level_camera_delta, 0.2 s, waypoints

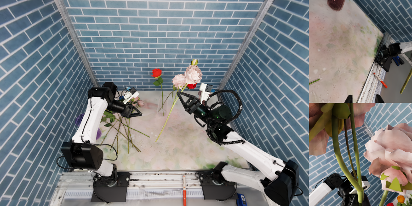R 124 416 411, -77 -36 53, 26 58 77, 4. L -76 548 395, 85 52 2, 39 -61 -69, 26. Camera 876, 1 76 65, 100 -1 0

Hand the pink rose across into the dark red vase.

R518498511503514492496 L473528509498496513501
